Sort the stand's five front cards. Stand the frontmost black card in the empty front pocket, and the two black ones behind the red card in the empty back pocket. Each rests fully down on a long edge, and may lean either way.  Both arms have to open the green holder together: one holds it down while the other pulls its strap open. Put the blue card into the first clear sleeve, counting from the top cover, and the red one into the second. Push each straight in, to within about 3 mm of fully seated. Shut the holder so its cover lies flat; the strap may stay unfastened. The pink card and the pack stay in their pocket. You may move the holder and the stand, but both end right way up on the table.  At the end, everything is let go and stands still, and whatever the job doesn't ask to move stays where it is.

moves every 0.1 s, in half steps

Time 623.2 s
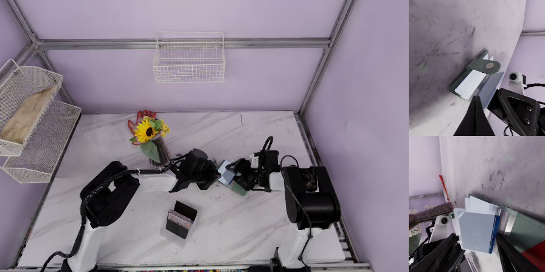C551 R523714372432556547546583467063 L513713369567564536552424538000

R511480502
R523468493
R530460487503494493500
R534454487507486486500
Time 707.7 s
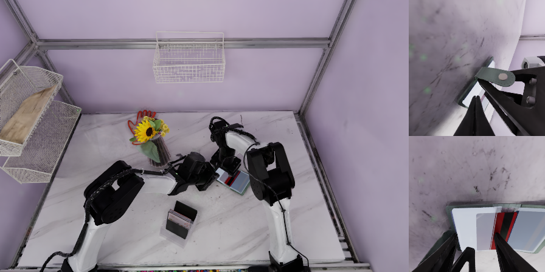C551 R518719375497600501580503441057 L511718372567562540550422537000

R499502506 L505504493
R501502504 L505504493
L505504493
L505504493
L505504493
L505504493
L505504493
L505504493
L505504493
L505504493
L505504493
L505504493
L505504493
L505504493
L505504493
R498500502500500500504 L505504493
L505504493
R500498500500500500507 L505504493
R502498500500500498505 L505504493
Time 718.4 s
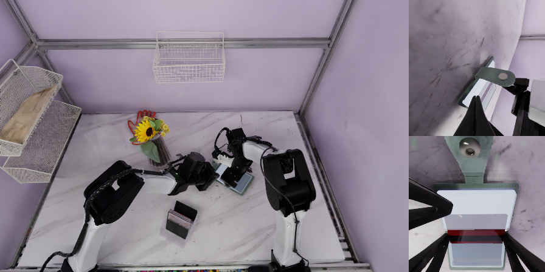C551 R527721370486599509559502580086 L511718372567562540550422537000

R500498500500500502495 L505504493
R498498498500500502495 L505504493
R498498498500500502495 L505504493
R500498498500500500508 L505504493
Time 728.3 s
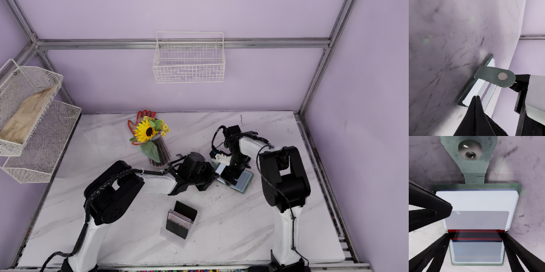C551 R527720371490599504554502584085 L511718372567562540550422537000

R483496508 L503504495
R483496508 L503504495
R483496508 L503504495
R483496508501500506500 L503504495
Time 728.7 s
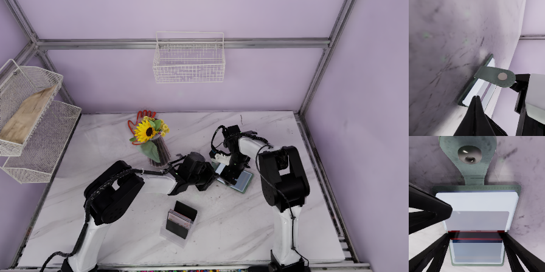C551 R526720372491599504554502584085 L511718372567562540550422537000

R487496507 L503504495
R491498504 L503504495
R494498501 L503504495
R494498501 L503504495
R494498501 L503504495
R494498501 L503504495
R494498501 L503504495
R494498501 L503504495
R494498501 L503504495
R496498501 L503504495
R496498501 L503504495
R496498501 L503504495
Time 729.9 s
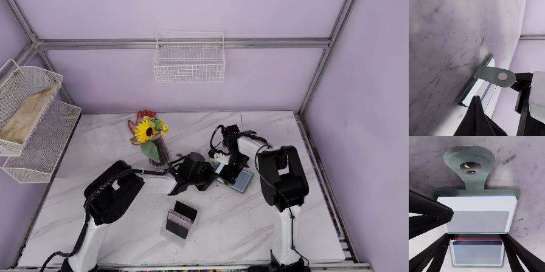C551 R525720372490599504554502584085 L511718371567562540550422537000

R496498501501500504514 L503504495
R498498500 L503504495
R500498500 L503504495
R505498505 L503504495
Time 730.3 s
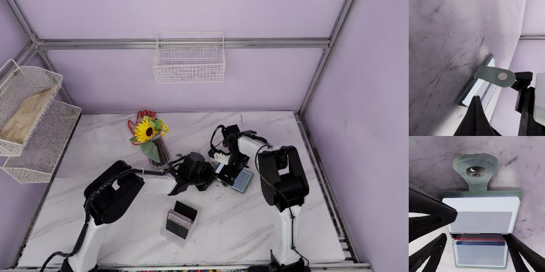C551 R524720371487599503555505583095 L511718371567562540550422537000

R509492504505498497500 L503504495
R509488504505498497500 L503504495
R514482507505498497495 L503504495
R520476508505498497495 L503504495
R519474510503512497495 L503504495
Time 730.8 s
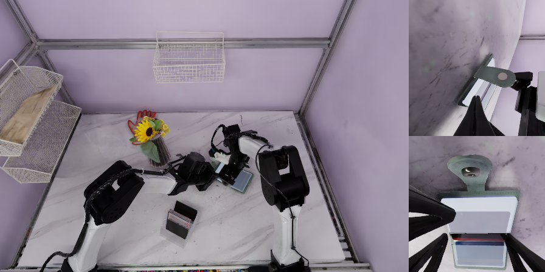C551 R524720372486599503556505583091 L511718371567562540550422537000

R519472510501524496495 L503504495
R517474513499538494495 L503504495
R517476513498550492495 L503504495
R519482510496556491495 L503504495
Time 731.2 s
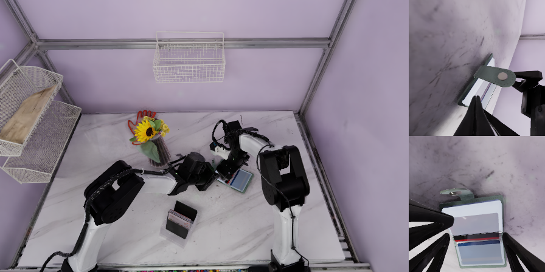C551 R522716375482598507568507573084 L511718371568562540550422537000

R527496500491558486495 L503504495
R529502494486560483495 L503504495
R531506493486560481495 L503504495
R535512490483560479495 L503504495
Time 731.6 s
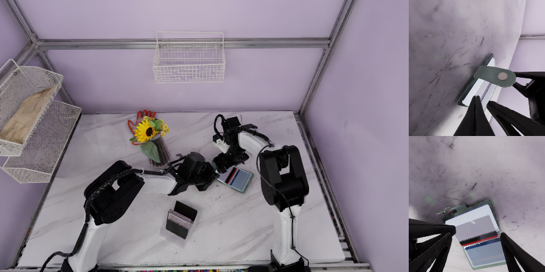C551 R520714379481598511584511553077 L511718371568562540550422537000

R538520488481562478495 L503504495
R542520487479562478495 L503504495
R542520487481562478495 L503504493
R542518487482562475495 L503504495
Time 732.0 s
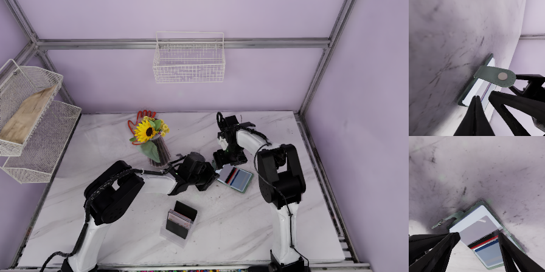C551 R519714380482598509595515527070 L511718371568562540550422537000

R540518485482562475495 L503504495
R537520484482560475495 L503504495
R537522480482560475495 L503504495
R536524478482562473504 L503504495
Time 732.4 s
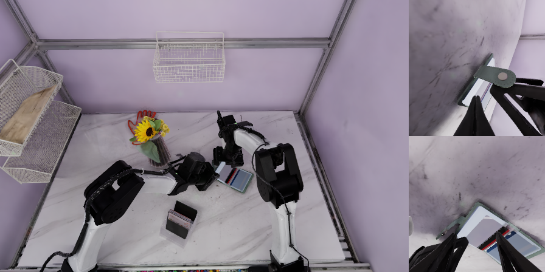C551 R517714380482598508598518500064 L511718371568562540550422537000

R534524478482562473506 L503504495
R533524481482562473511 L503504495
R535524480482562473508 L503504495
R537522480484562473511 L503504495
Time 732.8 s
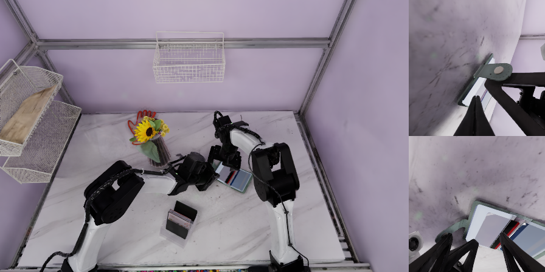C551 R514715379483598506594518472077 L511718371568562540550422537000

R536522478484560473508 L503504495
R539522481486550472507 L503504495
R541520483488542472500 L503504495
R546520486490528472500 L503504495
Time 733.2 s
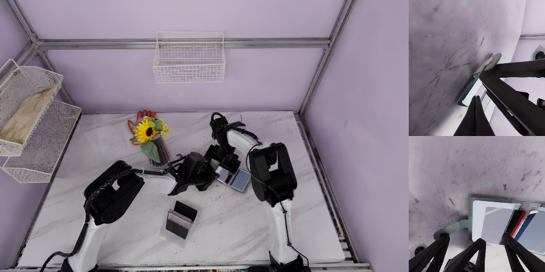C551 R512716378484599504586516451085 L511718371568562540550422537000

R550518487492518471500 L503504495
R553518489494512471500 L503504495
R553518491494508471500 L503504495
R553518491496506470500 L503504495
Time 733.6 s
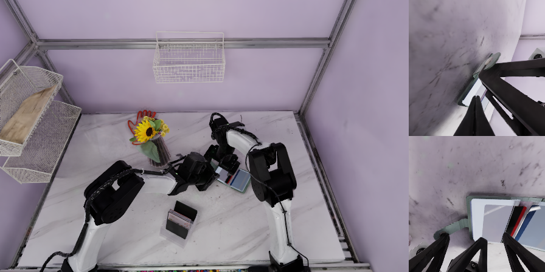C551 R512716377484599504584516447085 L511718371568562540550422537000

R553518491496506470500 L503504493
R551516491496504472500 L503504495
R545512492497502476500 L503504495
R536508496500500480500 L503504495
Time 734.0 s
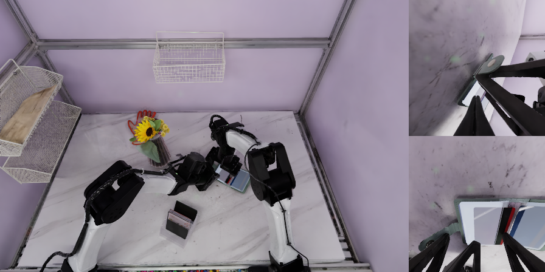C551 R516718376491600501584508446085 L511718371568562540550422537000

R527504500501500485500 L503504495
R517502502502500489500 L503504493
R511502502 L503504495
R504500501 L503504493
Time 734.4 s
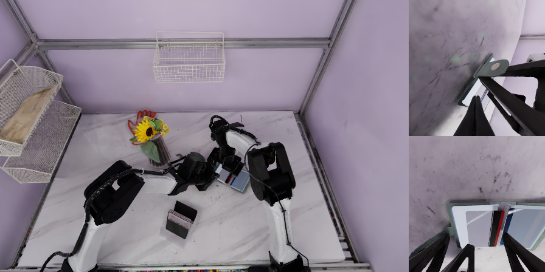C551 R518718376497600502584504446085 L511718371568562540550422537000

L503504493
L503504495
L503504493
L503504495
R498502500501500504500 L503504495
R498502500501500506500 L503504493
R500504500502500508495 L503504495
R500506500504502509495 L503504495
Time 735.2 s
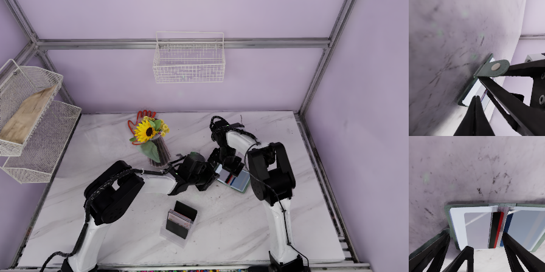C551 R519719376497600502584504445083 L511718371568562540550422537000

R498502502504500507500 L503504493
R495496505506500507500 L503504493
R495496505505500505500 L503504495
R497498503503500505500 L503504495
R497498503503500505500 L503504495
R497498503503500505500 L503504495
R497498503503498505500 L503504495
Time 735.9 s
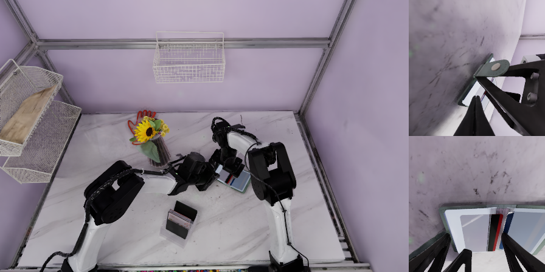C551 R519720375496600501583504445081 L511718371568562540550422537000

R497498503503498505500 L503504495
R497498503 L503504495
R497498503 L503504495
R497498503 L503504495
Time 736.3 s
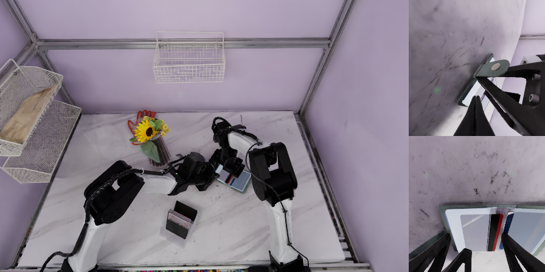C551 R519720375495600502583506445081 L511718371568562540550422537000

R498498502 L503504493
R498498502 L503504493
R498498502 L503504493
R498498502 L503504495
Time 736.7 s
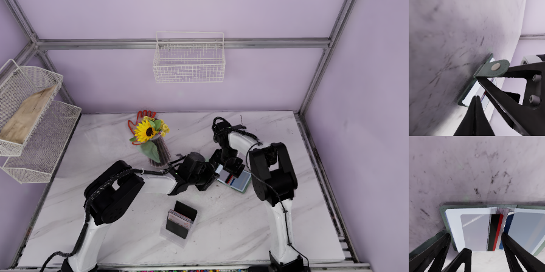C551 R519720375494600502584506446081 L511718371568562540550422537000

R498498502 L503504495
L503504495
R497498505 L503504493
R497498503 L503504495
R498496500 L503504495
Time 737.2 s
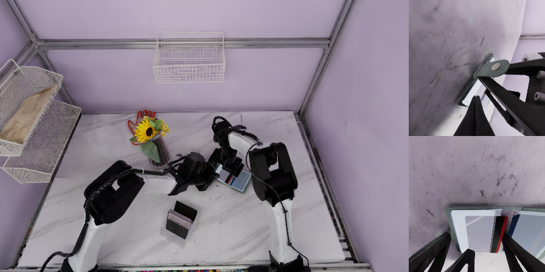C551 R518720377492600504584509446081 L511718371568562540550422537000

R497496497 L503504493
R496496499 L503504495
R494496501 L503504495
R493496504500502498495 L503504495
R491496504500502498495 L503504495
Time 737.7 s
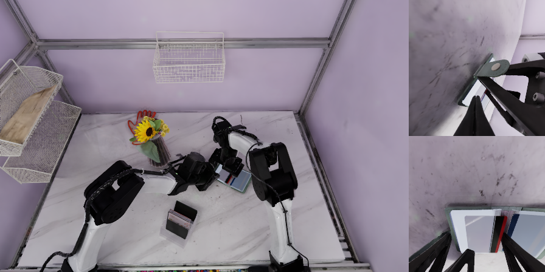C551 R518720376493600504584508446078 L511718371568562540550422537000

R489494506500502498495 L503504495
R488496509498502498495 L503504495
R488494511500502498495 L503504495
R486496509500502498495 L503504495
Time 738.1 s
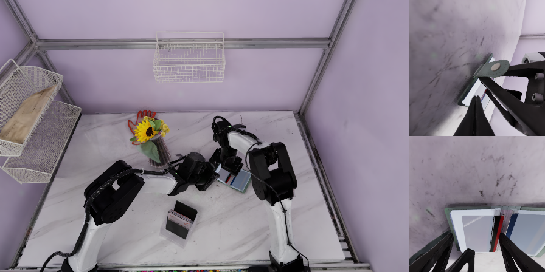C551 R518720377493600503584507446071 L511718371568562540550422537000

R485498507500502498495 L503504495
R485496507500502498495 L503504495
R485496507500502500495 L503504495
R485496507500502500495 L503504493
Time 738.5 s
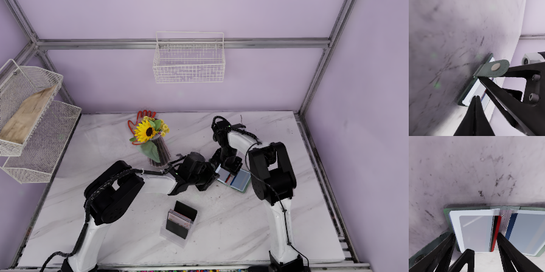C551 R518720377494600503584507446065 L511718371568562540550422537000

R485496507502502500495 L503504495
R485496507502502500495 L503504493
R487498507500500500495 L503504493
R491498504500500500495 L503504495
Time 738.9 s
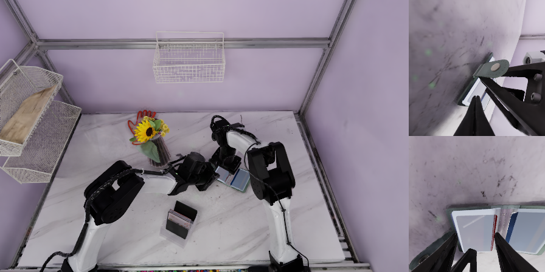C551 R518719377495600503583506445058 L511718371568562540550422537000

R493500504 L503504493
R492500502 L503504493
R492498502 L503504493
R492498502 L503504493
R492498502502500502495 L503504493
R492500502502500502495 L503504493
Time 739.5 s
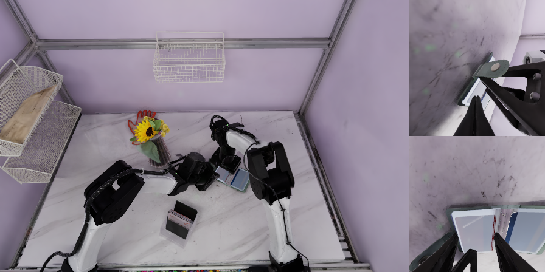C551 R518719377496600503583505445057 L511718371568562540550422537000

R492500502500500502495 L503504493
R493500504500500502508 L503504493
R492500502 L503504495
R494500501 L503504493
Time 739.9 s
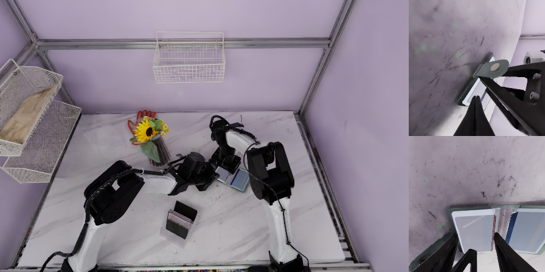C551 R518719377496600503583505445057 L511718371568562540550422537000

R495498503 L503504493
R494498501 L503504493
R495500503 L503504493
R494500501 L503504493
R495498503 L503504493
R495500503 L503504493
R495500503 L503504493
R494500501 L503504493
R494500501 L503504493
R495500503 L503504493
R495500503 L503504493
R494500501 L503504493
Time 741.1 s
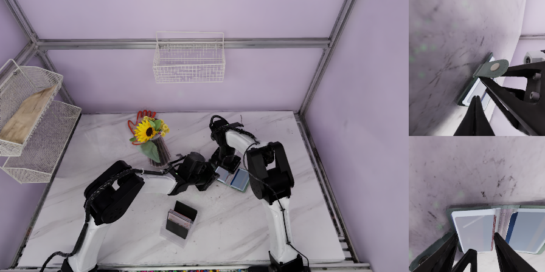C551 R518719377496600502583504445057 L511718371568562540550422537000

R495500503503500503514 L503504493
R495500503 L503504493
R498500498500498502496 L503504493
R505500495498498500495 L503504495
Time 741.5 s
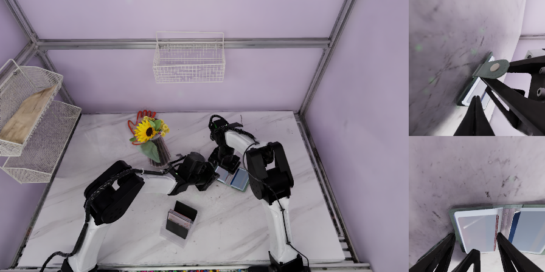C551 R517719378495600504583506444064 L511718371568562540550422537000

R503500495498498500495 L503504495
R503500495 L503504495
R505500495498498500495 L503504495
R503500495 L501504496
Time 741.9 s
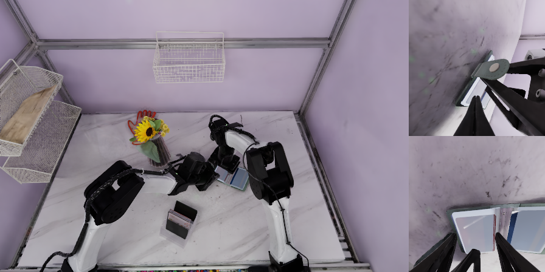C551 R517719378495600504583506445061 L511718371568562540550422537000

R503500495 L501504496
R503500495 L501504496
R503500495 L501504496
R503500495 L501504496
R503498495498500500506 L501504496
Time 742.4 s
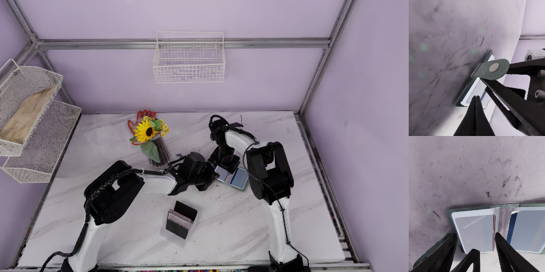C551 R517719378495600504583507445061 L511718371568562540550422537000

R503494495498500500507 L503504495
R507484494498500498505 L501504496
R514472491 L501504496
R532466479506500507500 L501504496
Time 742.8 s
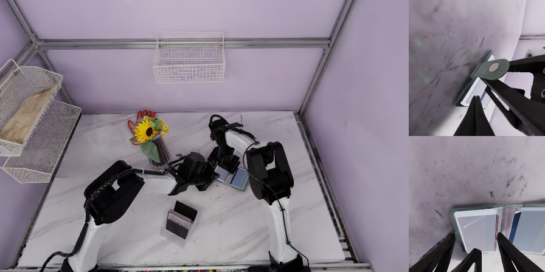C551 R516719378492600504584509446067 L511718371568562540550422537000

R551458469512500518500 L501504496
R572456456518500527495 L501504496
R597460465526500527495 L503504495
R585474486521502514495 L501504496
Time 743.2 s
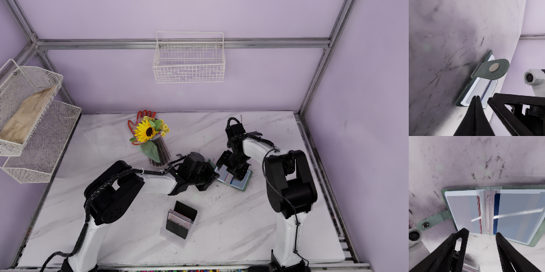C551 R521714370471595511579530447062 L511718371568562540550422537000

R581488487523500513495 L501502496
R576496483524498515495 L501504496
R570502473516498509495 L501504496
R576496482518502508495 L501504496
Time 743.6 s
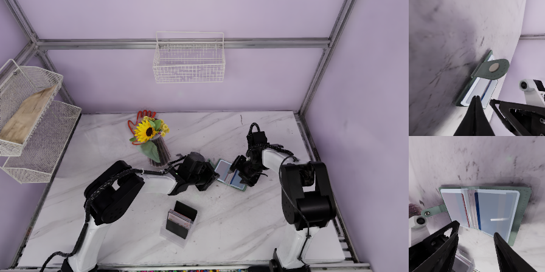C551 R528713367457588521573547451055 L511718371568562540550422537000

R565494490520500506495 L501504496
R563502478516500507495 L501504496
R560504483511502502495 L501504496
R552508487510502500495 L501504496
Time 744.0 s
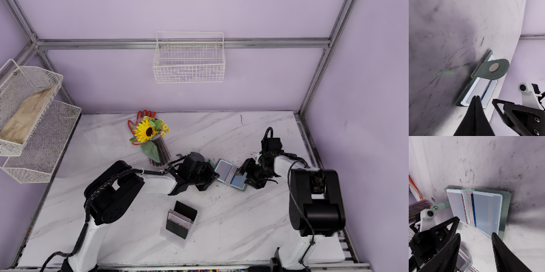C551 R533712365447580528568560457048 L511718371568562540550422537000

R546510486507502496495 L501504496
R547514482505502495495 L501504496
R548516484503504495495 L501504496
R546514486501504494500 L501504496
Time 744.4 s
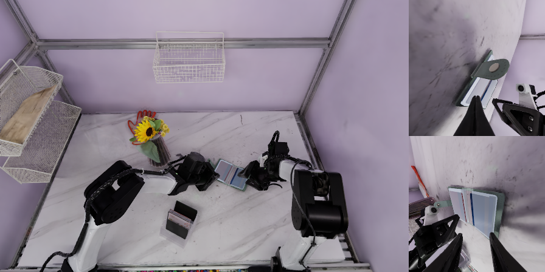C551 R535712364442575532564566462042 L511718371568562540550422537000

R542520485498506490500 L501504496
R536524486496506489500 L501504496
R533526485493506485500 L501504496
R536524486493508485500 L501504496
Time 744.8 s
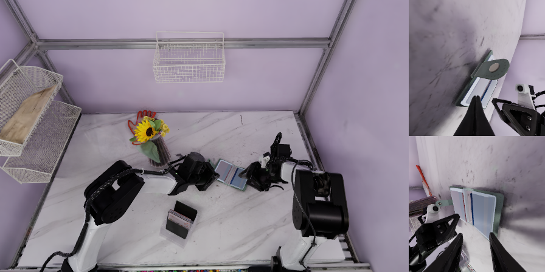C551 R535712364440573533563569464041 L511718371568562540550422537000

R536524488490508484500 L501504496
R536524486490508484500 L501504496
R536524486488508484500 L501504496
R536524486488508484500 L501504496
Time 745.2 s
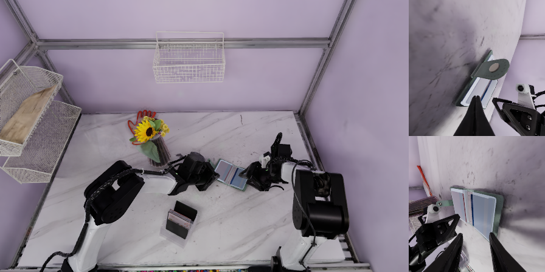C551 R536712365440573534564569465041 L511718371568562540550422537000

R533524485488508484500 L501504496
R528522486491506486500 L501504496
R518516490492504490500 L503504495
R513512493494504493500 L501502496
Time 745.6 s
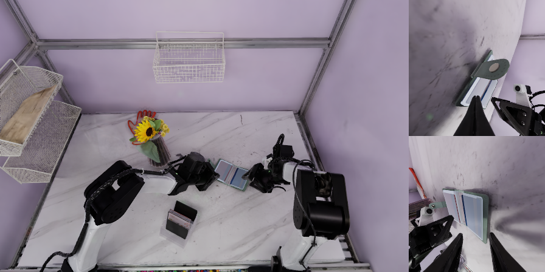C551 R539715363445577532566564461041 L511718371568562540550422537000

R507508496497502495500 L501504496
R504504499 L501504496
L501504496
L501504496
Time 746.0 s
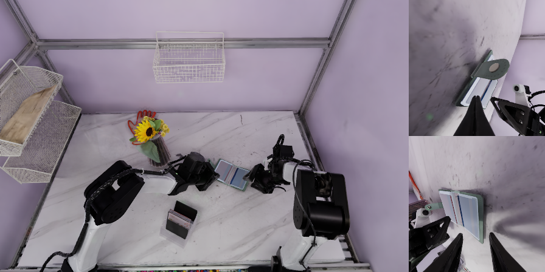C551 R540715363447578532567562459041 L511718371568562540550422537000

L501504496
L501504496
R498502509504496511500 L501504496
R497504515508494519500 L501504496
R496506519511490524500 L501504496
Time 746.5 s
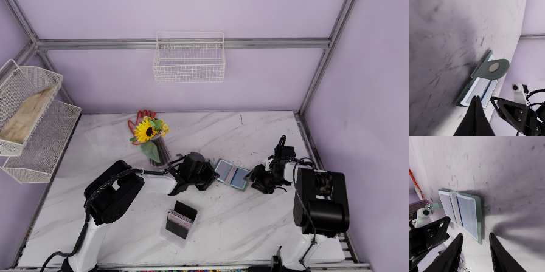C551 R541717363444576532565564460041 L511718371568562540550422537000

R492502518512490520500 L501504496
R484492520511492514500 L501504496
R480488519510494508500 L501504496
R480490519508496507500 L501504496
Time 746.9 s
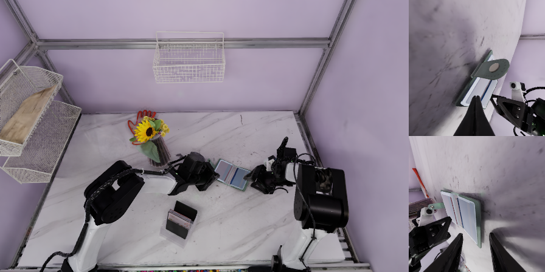C551 R541717364440573533562569463041 L511718371568562540550422537000

R478492519506496507500 L501504496
R479492517504496507500 L501504496
R481492514504498507500 L501504496
R485490514503498505500 L501504496
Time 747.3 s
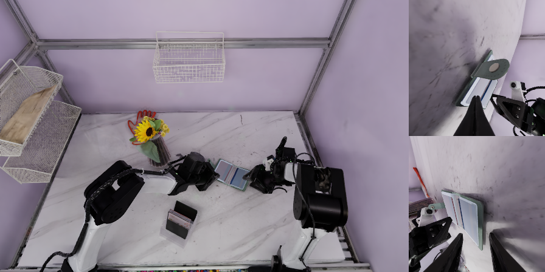C551 R540717364439572533562569464041 L511718371568562540550422537000

R486490513503498505500 L501502496
R486490513503498505500 L501504496
R486490513503498505500 L501504496
R488492513503498505500 L501504496
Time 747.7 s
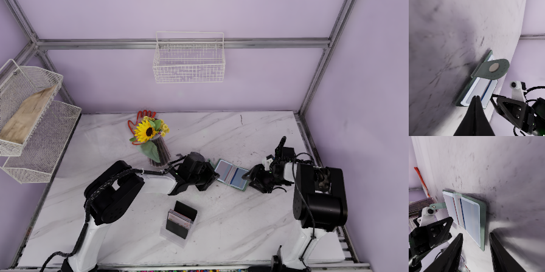C551 R539717365438571533562570464041 L511718371568562540550422537000

R492492512 L501504496
R496494509 L501504496
R499498504 L501504496
L501504496
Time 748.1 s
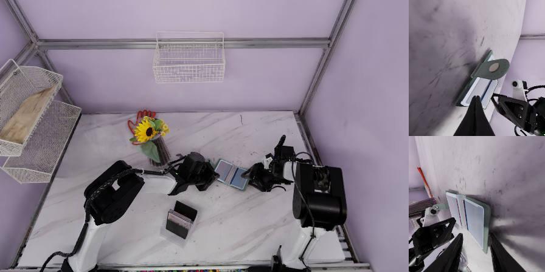C551 R538716366437570534561571465041 L511718371568562540550422537000

L501504496
L501504496
L501504496
R496490501 L501504496
R495480503500500498500 L501504496
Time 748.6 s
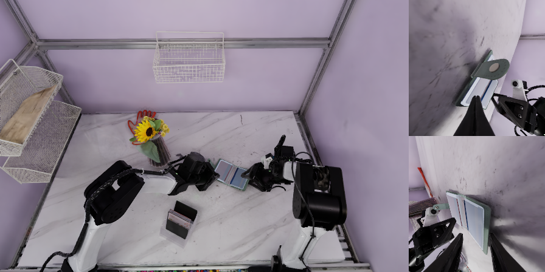C551 R538716366437570534561571465041 L511718371568562540550422537000

R489472504497500495500 L501504496
R487468505496500489500 L501504496
R483464506492502481505 L501504496
R485462505488504474505 L501502496
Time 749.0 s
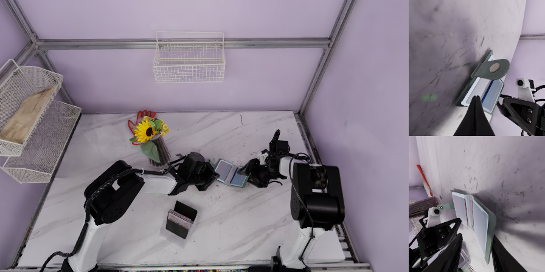C551 R534713369439573531564569465044 L511718371568562540550422537000

R485462507485504467507 L501502496
R487466505481506461500 L501502496
R490472502479508460506 L501504496
R490480502479508461500 L501504496
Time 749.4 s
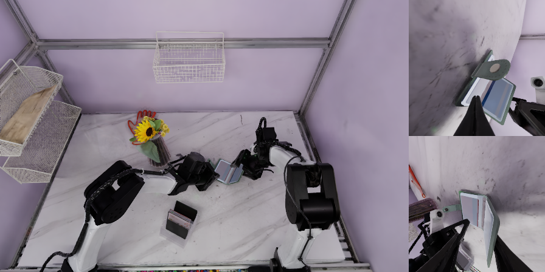C551 R528706372450583526574556463052 L511718371568562540550422537000

R501492496483508467500 L501502496
R510508490479510470500 L501502496
R515516484479510470500 L501502496
R510514490480508472500 L503504495
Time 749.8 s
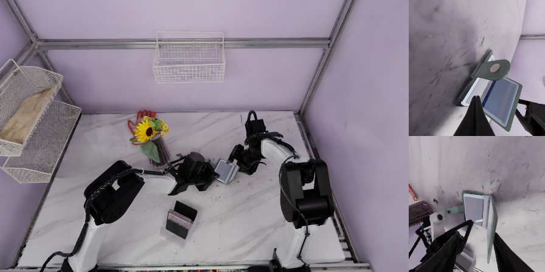C551 R525704374459589521579546459052 L511718371568562540550422537000

R509508492484506473500 L501504496
R512508491485506477500 L501502496
R512508489487506476500 L503502495
R512508491487506476500 L503502495
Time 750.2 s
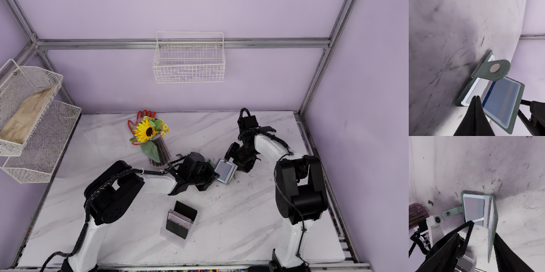C551 R524704375466592517582538457052 L511718371568562540550422537000

R512508491488506480500 L501502496
R516508490490504484500 L501502496
R522510487493504487500 L501502496
R522510487494504489500 L503502495
